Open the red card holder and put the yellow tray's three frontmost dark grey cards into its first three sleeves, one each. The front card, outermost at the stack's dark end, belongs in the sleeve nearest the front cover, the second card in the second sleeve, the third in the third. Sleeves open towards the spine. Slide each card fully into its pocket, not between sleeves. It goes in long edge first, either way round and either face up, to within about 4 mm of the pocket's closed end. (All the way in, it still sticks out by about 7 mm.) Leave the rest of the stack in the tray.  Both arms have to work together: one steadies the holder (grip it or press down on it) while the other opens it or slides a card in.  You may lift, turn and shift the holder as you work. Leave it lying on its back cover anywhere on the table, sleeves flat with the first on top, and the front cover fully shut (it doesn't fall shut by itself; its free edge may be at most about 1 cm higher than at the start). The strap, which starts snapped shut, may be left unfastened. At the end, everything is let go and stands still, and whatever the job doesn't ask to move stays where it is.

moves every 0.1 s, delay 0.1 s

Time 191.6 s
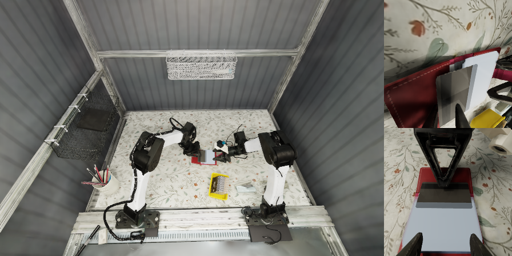C550 R525713377412547506506500600052 L505714376552585495585448496022

R502515495498501495500 L505501500
R502515495497501495500 L507499501
R502515495498500495500 L510498501
R502515495498500495500 L510498500
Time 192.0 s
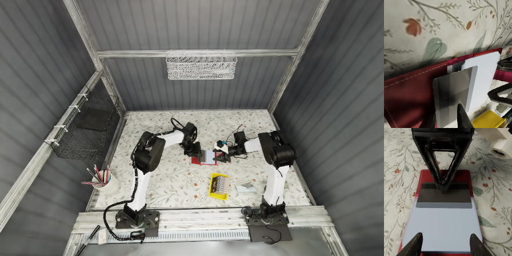C550 R525713377412547506506500600052 L506714376551586494585448496025

R502515495498501495500 L509498500
R502515495498501495500 L510498501
R502515495498501495500 L511496501
R502515495498500495500 L512496501
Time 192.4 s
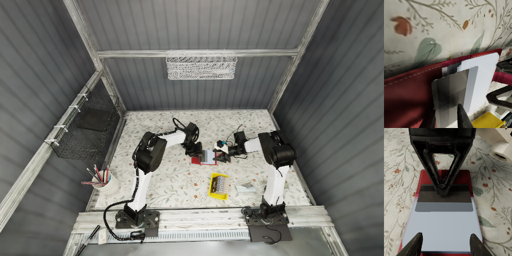C550 R525713377412547506506500600052 L508715375550587494587450497025

R502515495498500495500 L513494501
R502515495498501495500 L515494501501500497500
R502515494497501495500 L514494501501501496500
R502515495498501495500 L513494501502501496500
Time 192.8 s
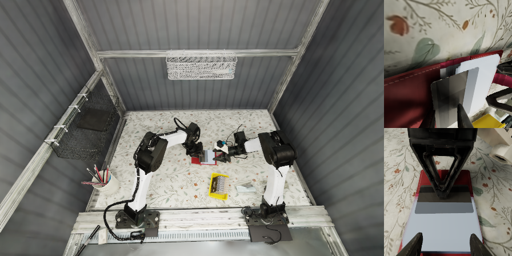C550 R525713377412547506506500600052 L508715375548587494587451498025

R502515495498500495500 L513494502502501496500
R502515495498500495500 L512494502501501496500
R502515495498501495500 L512494502501501496500
R502515495498501495500 L512494502501501495500
R502515495498501495500 L511494501502501495500
